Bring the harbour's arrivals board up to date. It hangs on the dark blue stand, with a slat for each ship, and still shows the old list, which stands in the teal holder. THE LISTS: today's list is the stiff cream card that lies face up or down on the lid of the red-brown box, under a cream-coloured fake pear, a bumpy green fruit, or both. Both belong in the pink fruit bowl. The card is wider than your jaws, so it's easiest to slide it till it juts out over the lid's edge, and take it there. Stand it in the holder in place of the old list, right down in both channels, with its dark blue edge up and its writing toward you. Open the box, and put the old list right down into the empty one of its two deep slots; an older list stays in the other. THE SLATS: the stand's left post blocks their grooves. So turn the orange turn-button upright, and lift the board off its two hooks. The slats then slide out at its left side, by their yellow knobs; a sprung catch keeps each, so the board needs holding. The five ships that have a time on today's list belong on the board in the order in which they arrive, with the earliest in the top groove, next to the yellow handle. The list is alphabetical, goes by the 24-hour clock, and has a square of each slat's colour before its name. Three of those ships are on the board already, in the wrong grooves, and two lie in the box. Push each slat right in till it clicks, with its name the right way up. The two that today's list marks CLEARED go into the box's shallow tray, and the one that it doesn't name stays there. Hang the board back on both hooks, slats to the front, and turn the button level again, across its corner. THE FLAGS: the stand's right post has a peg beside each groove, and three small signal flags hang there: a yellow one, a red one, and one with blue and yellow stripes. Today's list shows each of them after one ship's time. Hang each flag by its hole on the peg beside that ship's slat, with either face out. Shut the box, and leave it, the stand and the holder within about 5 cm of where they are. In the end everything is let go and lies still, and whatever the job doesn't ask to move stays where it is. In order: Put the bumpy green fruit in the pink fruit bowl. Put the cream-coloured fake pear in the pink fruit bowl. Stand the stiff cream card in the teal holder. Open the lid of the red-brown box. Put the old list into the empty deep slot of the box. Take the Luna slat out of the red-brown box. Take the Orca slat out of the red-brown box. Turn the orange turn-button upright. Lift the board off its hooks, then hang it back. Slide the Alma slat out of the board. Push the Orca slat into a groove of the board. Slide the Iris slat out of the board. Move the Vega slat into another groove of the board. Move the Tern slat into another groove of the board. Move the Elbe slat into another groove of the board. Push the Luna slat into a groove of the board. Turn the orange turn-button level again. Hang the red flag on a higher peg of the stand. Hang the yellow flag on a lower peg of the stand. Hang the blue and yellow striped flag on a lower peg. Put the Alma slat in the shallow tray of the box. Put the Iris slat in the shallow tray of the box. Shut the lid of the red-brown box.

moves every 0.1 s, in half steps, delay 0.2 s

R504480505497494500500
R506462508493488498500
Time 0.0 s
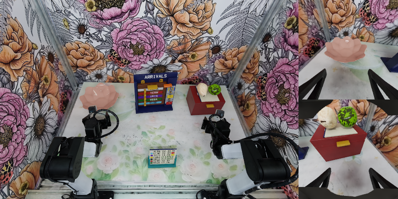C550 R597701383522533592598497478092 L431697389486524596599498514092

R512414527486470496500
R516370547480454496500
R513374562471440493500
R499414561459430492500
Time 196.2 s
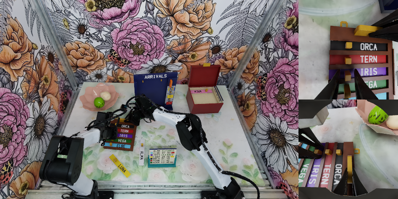C550 R469717392422563508510501599010 L452721369518586547598486488029

R500504506499506498491
R500504506499506498491
R500504506499506498491
R500504506499506498491
R500504506499506498491 L492500499500500500488
R501504507499506498491 L484500500500500500488
R500504506499506498491 L480500501500500500493
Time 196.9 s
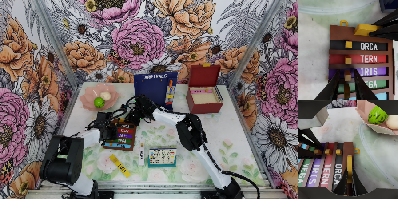C550 R469717392422563508510501599010 L452721368518586547598486488029

R500504506499506498491 L476500502
R500504506499506498491 L474500501
R500504506499506498491 L467502502
R500504506499506498491 L460502502501500507500
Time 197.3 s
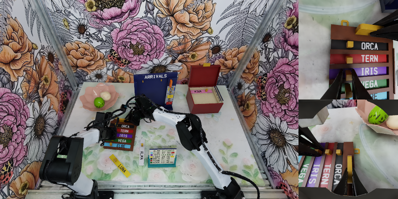C550 R469717392422563508510501599010 L452721368520586547598484488018

R500504506499506498491 L451502505501498510500
R500504506499506498491 L441502505501498520500
R500504506 L436502505501500526500
R500504506 L434500506501502528540
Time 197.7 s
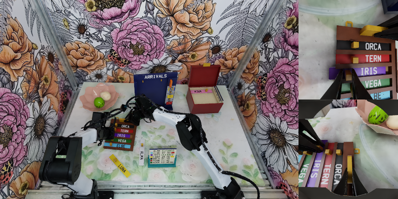C550 R469717392422563508510501599010 L449721369520586547598483488018

R500504506 L430498507501502528540
R501504504 L423498508499502524540
R500502506 L416498509498502520535
R501504504 L415494512500504516526
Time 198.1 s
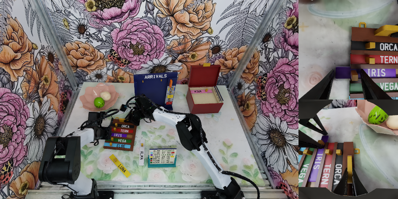C550 R469717392422563508510501599010 L440721370511587549599494489056

R501504504 L415494512499506514509
R501504504 L430496510499506511500
R500504506 L444496508498508510500
R501504504 L464498504498506507500
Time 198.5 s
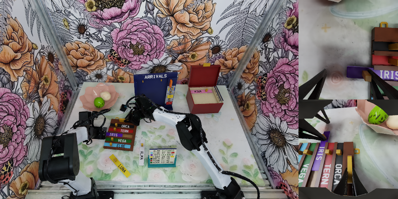C550 R469717392422563508510501599010 L426722371503587549600501491090

R501504504 L476498502498504507500
R501504504 L482498500498502507500
R501504504 L482498500498502507500
R501504504 L482496500498502507500
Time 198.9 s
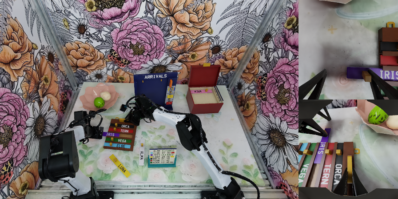C550 R469717392422563508510501599010 L423722371504587549599502489090

R500504506 L482498500498502507500
R501504504 L484498500497500505460
R500504506 L489498499498500504460
R500504506 L496498501498500501460
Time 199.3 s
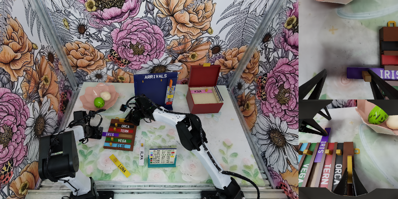C550 R469717392422563508510501599010 L421721371503587549599504488082

R500504506 L500496503500500500460
R501504504 L498496504502498499460
R501504504 L502496506502500499475
R501504504 L507498505503500497488
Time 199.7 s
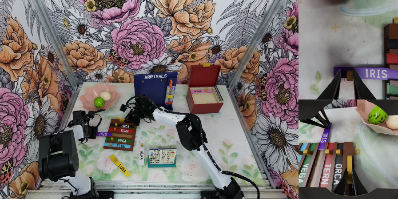C550 R469717392422563508510501599010 L420722371500588548599506488018

R501502504 L507498502502500496488
R501502504 L507498502502500499488
R501504504 L507498502
R501504504 L505498503
R501504504
R501504504
R500504503
R500504503
R501502504
R501502504
R501504504
R501502504
R500504503
